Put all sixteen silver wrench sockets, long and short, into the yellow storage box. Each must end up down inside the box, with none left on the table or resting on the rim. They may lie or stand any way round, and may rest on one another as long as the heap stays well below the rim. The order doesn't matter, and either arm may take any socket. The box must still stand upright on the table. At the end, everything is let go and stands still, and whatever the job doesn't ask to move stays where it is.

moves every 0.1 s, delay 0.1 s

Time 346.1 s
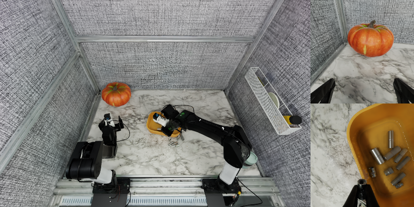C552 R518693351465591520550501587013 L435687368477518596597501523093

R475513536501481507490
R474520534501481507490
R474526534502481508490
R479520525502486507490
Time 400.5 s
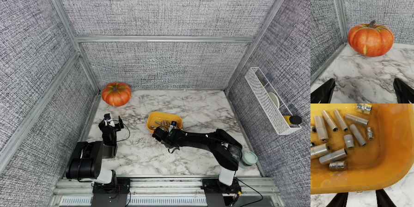C552 R533710342515585550597499474037 L435687368477518596597501523093

R497509501
R497509501
R498509500
R498510500
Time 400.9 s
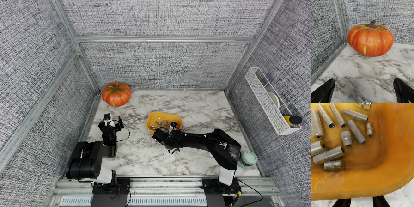C552 R533713342515585550597498475032 L435687368477518596597501523093

R497509500
R497507501
R497504500
R498502500
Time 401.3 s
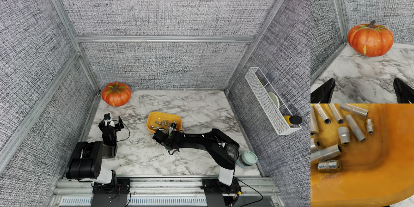C552 R533715342515585550597498475032 L435687368477518596597501523093

R498501500
hold
hold
hold
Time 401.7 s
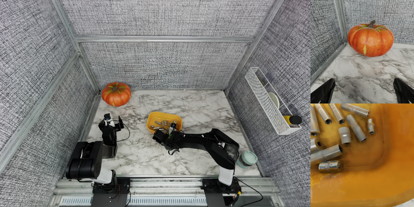C552 R533715342514585551597499475032 L435687368477518596597501523093

hold
R499501499499500500469
R499501499499500500469
R499500499500500500487
R499500500500500500487
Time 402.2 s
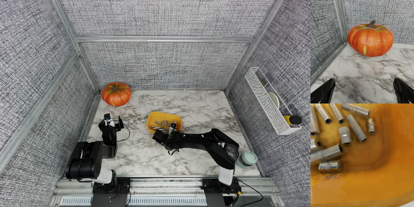C552 R533715342514585551597499475015 L435687368477518596597501523093

R499500500500500500487
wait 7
R498492497
R497484495
R495471491499503501490
R496460489498507502490
R498453490498510503490
R503451490497511503490
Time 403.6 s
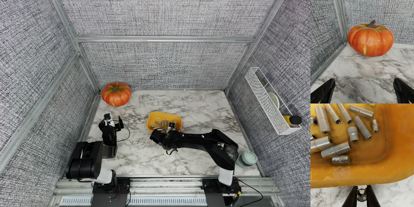C552 R529709340515586549596499473015 L435687368477518596597501523093

R509452494497512502490
R513454498497512502490
R519460510496513502490
R524465520496515502490
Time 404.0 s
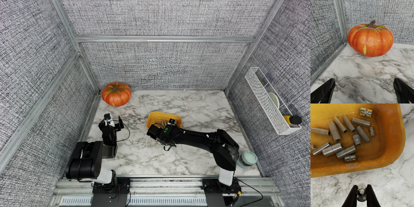C552 R527699340517587546594500466015 L435687368477518596597501523093

R529477531495516502490
R530490535495516501490
R525502525494512499490
R522513523494510499490
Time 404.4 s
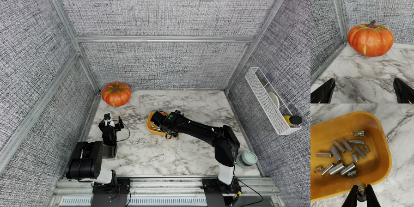C552 R534692352521589540586502450015 L435687368477518596597501523093

R519516525494510500490
R517515527496511502490
R516518527497511502490
R514518522498509502490
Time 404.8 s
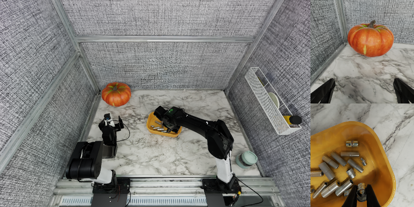C552 R538698359525591533582498442015 L435687368477518596597501523093

R509517519498507503490
R506514517499507504490
R504507513500506503490
R504505510501504503490
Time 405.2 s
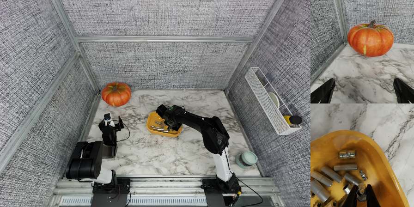C552 R541706364527592529578496437015 L435687368477518596597501523093

R503505506502503503490
R503506505501503502490
R506508503500503501490
R507510502500503500490
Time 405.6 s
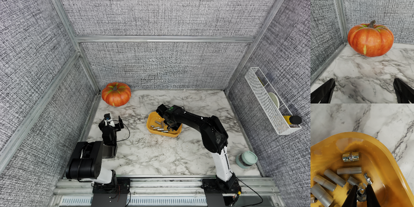C552 R540707365525592530577499437015 L435687368477518596597501523093

R508510501500503500490
R509511501499503500490
R509508501499503500490
R508505501499503500490
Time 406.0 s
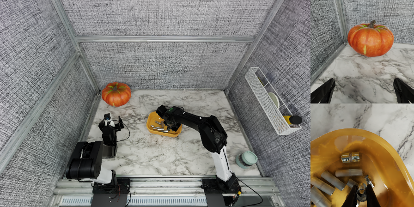C552 R540710366525592530577499437015 L435687368477518596597501523093

R508503500499503500490
R508502500499503500490
R508502500499503500490
R509502499499503500490
R508502499
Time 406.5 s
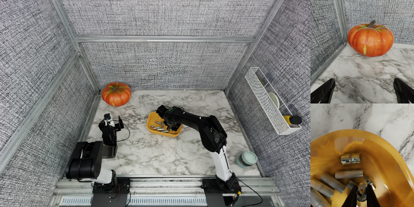C552 R540711366525592529577500436015 L435687368477518596597501523093

R505501499
R501498500
R500498500
R500497500
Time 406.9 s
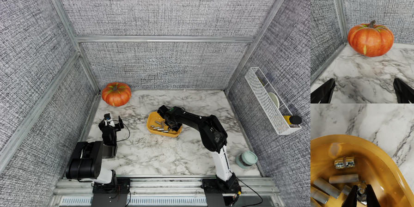C552 R542712366526592528575498434015 L435687368477518596597501523093

R500498500
R500498500
R500498500
R499497500
R499497501
R499497501
R499497501
R496489502501499500523
R494480503501499500523
R494467504499492501518
R496457505497485502500
R506456501494478502500
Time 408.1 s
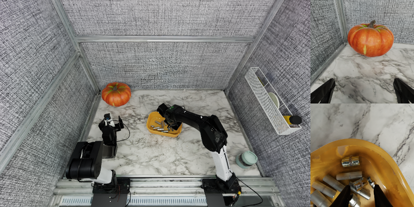C552 R541708367524593529577499436036 L435687368477518596597501523093

R514455501493474503500
R523466500492472503500
R528478498492471502500
R523501495491472501500
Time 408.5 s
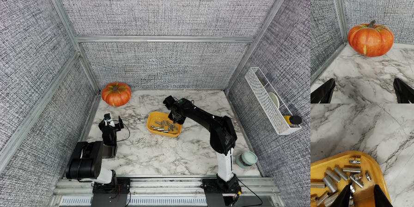C552 R548694369514595528589500455036 L435687368477518596597501523093

R514515495492474501500
R504520498494478502500
R497517501498483503500
R494511504501488503500
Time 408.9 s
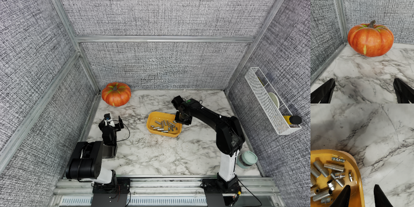C552 R553699366510597521596496471036 L435687368477518596597501523093

R494508505502492503500
R494506506502494503500
R495506505502496502500
R496508504501496502500
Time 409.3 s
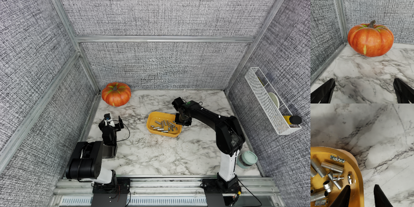C552 R553702366507597521597498477036 L435687368477518596597501523093

R497509503501497501500
R498508503501497501500
R498506503501497501500
R498505503500497501500
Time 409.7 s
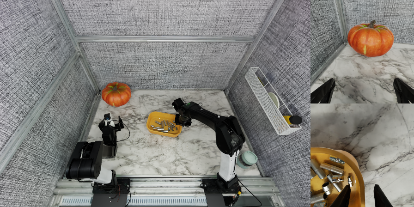C552 R553704366507597522598498478036 L435687368477518596597501523093

R498503503
R498503503
R498503503
R498503503
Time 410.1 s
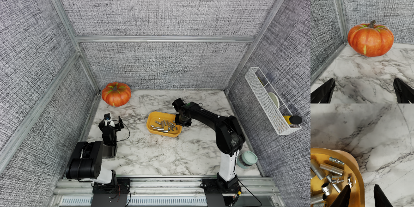C552 R553705366506597522598499479036 L435687368477518596597501523093

R498503503
R498503502
R499503501
R499503501
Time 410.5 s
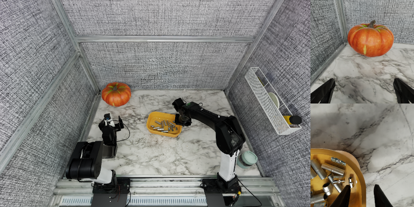C552 R552705367505597522598500480036 L435687368477518596597501523093

R499502500
hold
hold
hold
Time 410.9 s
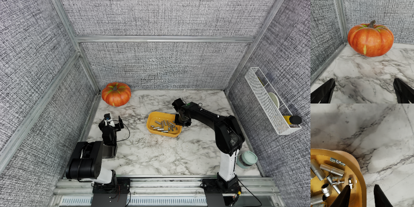C552 R552705367505597522598499481036 L435687368477518596597501523093

hold
R500499501501500500464
R500499501501500500464
R500499501501500500486
R501499500500500499494
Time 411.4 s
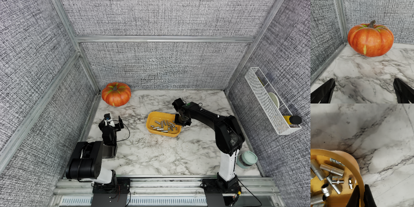C552 R552705367504597522598500481008 L435687368477518596597501523093

R501499500500500499494
R502499500500500499494
R501499502
R501499505
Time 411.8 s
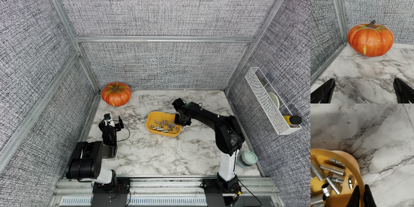C552 R552705367504597522598500481007 L435687368477518596597501523093

R501499507
R501500508
R502501507
R503501508
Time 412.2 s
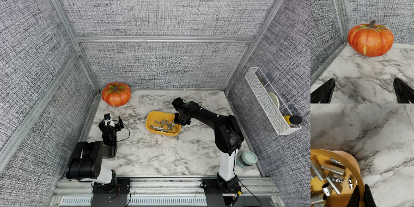C552 R551705368504597522598500482007 L435687368477518596597501523093

R504502506
R504501504
R505502502
R505501502
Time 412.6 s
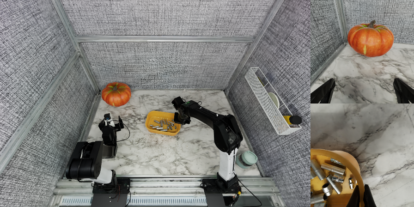C552 R551705370503598522598501482007 L435687368477518596597501523093

R505501502
R505501502
R505501503
R505501503
R504501502
R504501501
R504501501
R504501501
R504501501
R504501501
R504501501
R504501501
R504501501
R503501500
R503501500
R503501500
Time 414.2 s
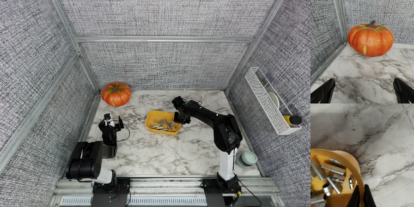C552 R551705370503597522598502482007 L435687368477518596597501523093

R503501500
R503501500
R503501500
R503501500
R503501499
R502501499
R502501500
R502501499500501499534
R502501499500501499534
R497500497499499502523
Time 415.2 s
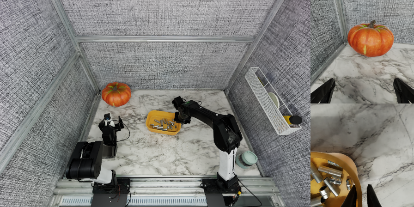C552 R554705372509597524598497479028 L435687368477518596597501523093

R486499493497496507500
R485499493497496507500
R485499493497496507500
R484491490497495507500
R484482487498495507500
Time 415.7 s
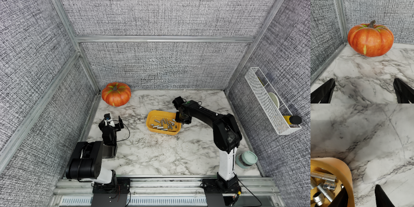C552 R555706372511596524597495477040 L435687368477518596597501523093

R483472478500492506500
R480463469502487507500
R478460461504483507500
R478462459504481507500
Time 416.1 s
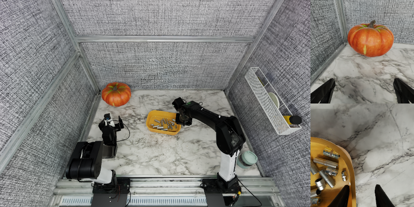C552 R554701366509597524598495483040 L435687368477518596597501523093

R482474472502486506500
R482481471502485505500
R482486466502483505500
R483488471502485505500
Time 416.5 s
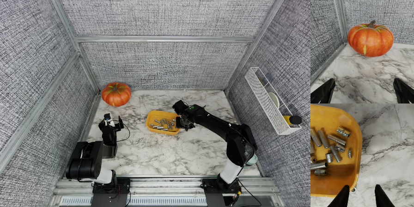C552 R552694355505596527600496496040 L435687368477518596597501523093

R480486474504484507500
R479490475505484507500
R480502472504483506500
R480508476505483506500
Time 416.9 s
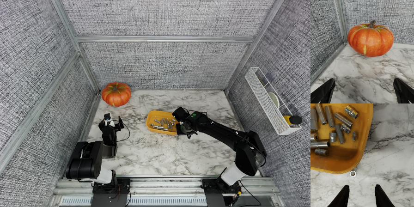C552 R550694345502596529599495510040 L435687368477518596597501523093

R481515490506484507500
R482521498507483508500
R481522508507483509500
R479519513507484509500
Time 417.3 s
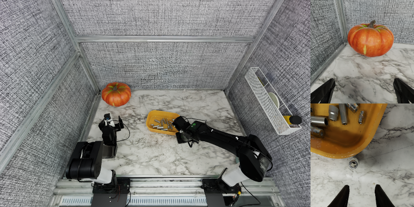C552 R550703338500595530597493523040 L435687368477518596597501523093

R477514517507485510500
R478511516506487510500
R482511513503490508500
R483509511502493508500
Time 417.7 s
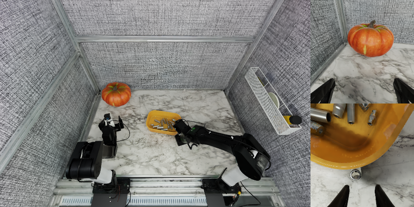C552 R549710340494594534594494533040 L435687368477518596597501523093

R483507510502494508500
R485507507501495507500
R485506507501495507500
R485506507501496506500
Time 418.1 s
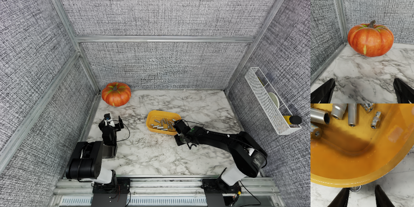C552 R548713342492593535593495536040 L435687368477518596597501523093

R486506506500496506500
R487505505500496506500
R488502504500496506500
R488500503500496506500
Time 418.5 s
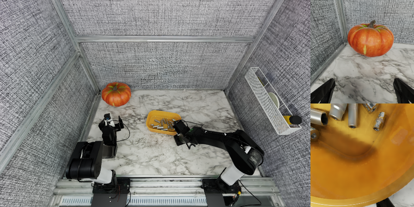C552 R547716343492593535593495536040 L435687368477518596597501523093

R488499502500497506500
R488499502499497506500
R489499501499497506500
R489499501499497506500
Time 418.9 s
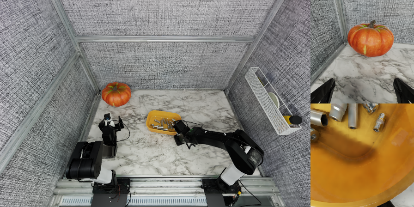C552 R547716344490593535593496537040 L435687368477518596597501523093

R490499502500497505500
R492499501500498503500
R495499501
R498499501
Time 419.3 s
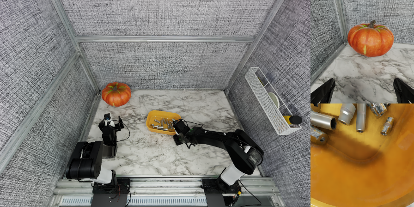C552 R545716344486593535592499539040 L435687368477518596597501523093

R499499501
R499498501
R499498501
hold
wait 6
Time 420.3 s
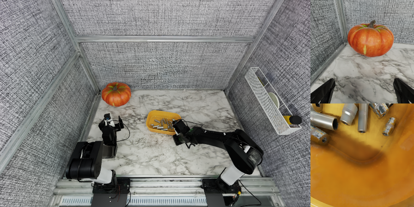C552 R544716344485593535592500539040 L435687368477518596597501523093

hold
hold
hold
R501500500500500500461
R501500500500500500461
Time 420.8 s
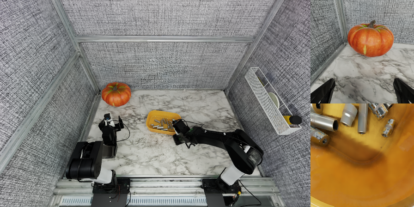C552 R544715344486593535592499539029 L435687368477518596597501523093

R501500500500500500483
R500500499500500500485
R500500499500500500485
R500500500500500500485
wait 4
R500491500500499500490
R500482499500498500490
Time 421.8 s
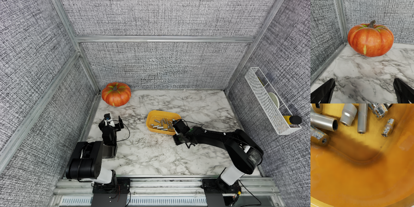C552 R545715344486593535592499539017 L435687368477518596597501523093

R500471499500490501490
R499461500501482502490
R499458500501476502490
R498461498500472501490
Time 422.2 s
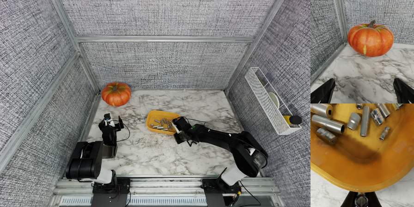C552 R545708345483593534589499546017 L435687368477518596597501523093

R497466495499470500490
R497470493498469500490
R494472496498469500490
R490473499498468501490
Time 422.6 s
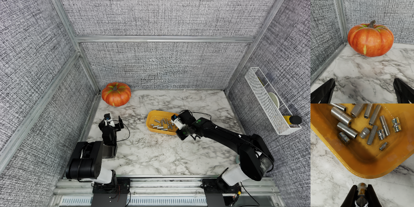C552 R545698346476593529574498567017 L435687368477518596597501523093

R484481504498468502490
R481494506497468501490
R481508506496468500490
R481513506496469500490
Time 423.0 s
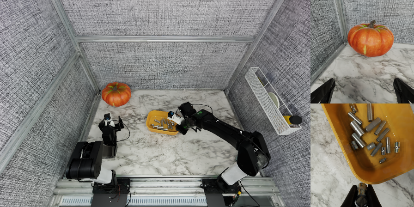C552 R541691351469592522553497585017 L435687368477518596597501523093

R480513508497469501490
R479513509498469502490
R480516509498469503490
R481519507497469503490
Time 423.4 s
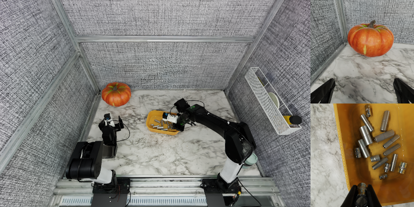C552 R535696355466593512527498596017 L435687368477518596597501523093

R484521506497471503490
R486521503497473503490
R488519500497477503490
R491516497497484503490
